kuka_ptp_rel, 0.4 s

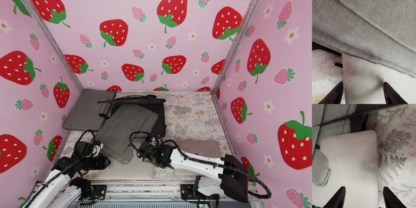R joints 65 77 53 -42 12 71, 161 -43 105, 35 28 -90, -8 -94 -32, 61. L joints -14 40 27 -57 14 -18, 136 228 64, 27 -33 -90, -4 -94 33, 62. Camera -92 -88 879, 63 1 -78, 0 -100 -2

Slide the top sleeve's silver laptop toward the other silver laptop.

R: PTP_REL {A1 0.08, A2 -0.05, A3 -0.11, A4 0.09, A5 0.25, A6 -0.05}
R: GRIP(60.2)
L: PTP_REL {A1 0.20, A2 0.03, A3 0.13, A4 -0.19, A5 0.10, A6 0.19}
L: GRIP(61.8)
